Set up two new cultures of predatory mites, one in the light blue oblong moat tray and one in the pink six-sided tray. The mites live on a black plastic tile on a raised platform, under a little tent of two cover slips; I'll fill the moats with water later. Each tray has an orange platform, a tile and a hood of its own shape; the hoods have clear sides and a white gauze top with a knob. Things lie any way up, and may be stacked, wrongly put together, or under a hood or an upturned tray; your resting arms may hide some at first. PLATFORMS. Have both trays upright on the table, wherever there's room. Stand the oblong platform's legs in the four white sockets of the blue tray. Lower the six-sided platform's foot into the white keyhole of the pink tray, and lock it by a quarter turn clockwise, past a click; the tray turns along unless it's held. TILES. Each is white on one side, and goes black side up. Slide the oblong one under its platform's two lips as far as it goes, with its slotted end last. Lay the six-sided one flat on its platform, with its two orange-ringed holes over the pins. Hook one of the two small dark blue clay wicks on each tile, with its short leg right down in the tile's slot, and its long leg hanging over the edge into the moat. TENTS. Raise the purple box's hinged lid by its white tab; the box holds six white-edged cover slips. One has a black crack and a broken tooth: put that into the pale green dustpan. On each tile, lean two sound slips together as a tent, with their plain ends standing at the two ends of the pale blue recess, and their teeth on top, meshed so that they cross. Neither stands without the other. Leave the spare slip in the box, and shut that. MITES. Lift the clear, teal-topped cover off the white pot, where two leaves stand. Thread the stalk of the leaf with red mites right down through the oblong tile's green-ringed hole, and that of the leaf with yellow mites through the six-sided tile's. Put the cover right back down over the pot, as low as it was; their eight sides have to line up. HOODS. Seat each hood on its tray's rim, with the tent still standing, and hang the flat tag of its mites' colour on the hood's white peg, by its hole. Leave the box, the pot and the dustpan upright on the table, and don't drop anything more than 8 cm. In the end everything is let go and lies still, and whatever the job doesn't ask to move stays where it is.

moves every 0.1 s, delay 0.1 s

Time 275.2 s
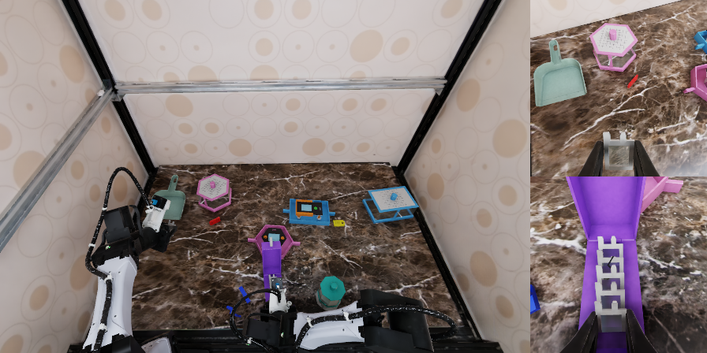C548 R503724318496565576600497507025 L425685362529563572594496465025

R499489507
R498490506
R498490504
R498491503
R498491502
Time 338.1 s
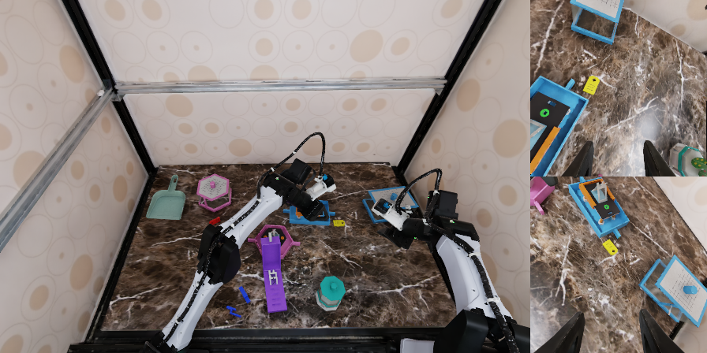C548 R590684357469572562560464572051 L550695379572569501534466412043

R511501495500507495500 L491500483493480515500
R508504498499506497500 L489502480492477517500
R507503499500505498500 L489504476493475518500
R506501499500504498500 L486508476493474519500
R505500500501503498500 L483512477494472520500
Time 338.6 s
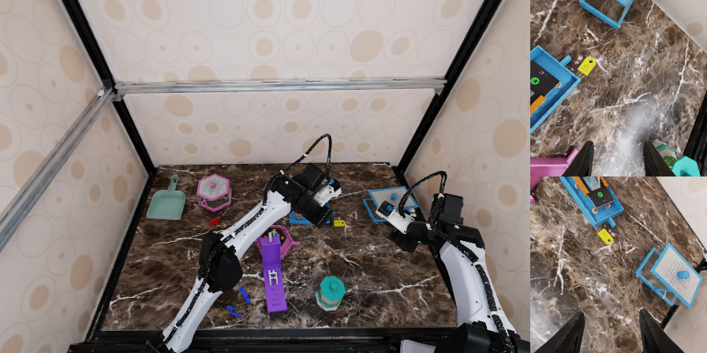C548 R592684354475574562562462569051 L549690367559580510558467425043

R504497501502502499500 L479516478496471520500
R502496502 L477518479498470521500
R502496503 L475518478501469520500
R501497503 L474516480504469518500
R501498502 L471518480506469517500
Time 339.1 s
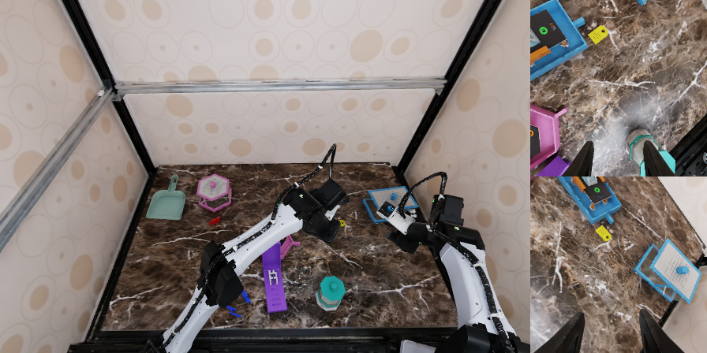C548 R593684354477574563563461567051 L545691354538590523581479446043

L471516482509469515500
L470516484512469514500
L469517485514469512500
L468518487517470510500
L467519488520470508500
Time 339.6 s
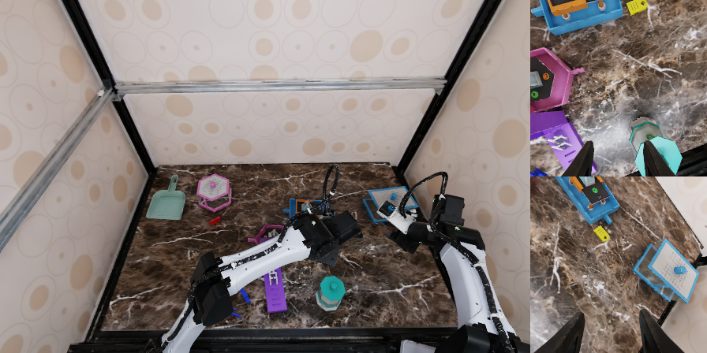C548 R593684354478574564563461567051 L538694342519591538595494468043

L465521490523472505500
L463522490525473504500
L461525494526476502500
L462525498526478500500
L467522502523482500500
